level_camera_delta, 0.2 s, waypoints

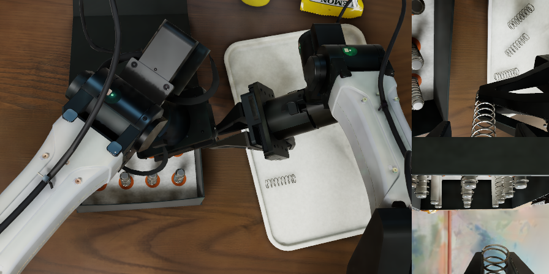R 92 731 181, -81 56 -17, 19 -2 -98, 14. L 64 697 179, 47 87 10, 86 -48 17, 39. Camera 872, 10 96 24, 99 -11 0

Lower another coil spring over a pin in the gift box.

R500500500500500500486 L503506497498500500501
